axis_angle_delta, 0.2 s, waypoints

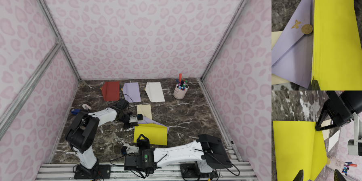R 143 21 129, 83 6 -56, 55 5 83, 41. L 267 48 52, -6 -68 -73, -99 11 -1, 1. Camera -114 55 890, 63 0 -77, -1 -100 0

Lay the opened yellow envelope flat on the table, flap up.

right position: 0.0 0.0 0.0; rotation: -0.29 -0.95 0.13 0.2; gripper: 4.1
left position: -2.0 0.3 4.1; rotation: -0.04 1.00 -0.04 11.5; gripper: 0.0
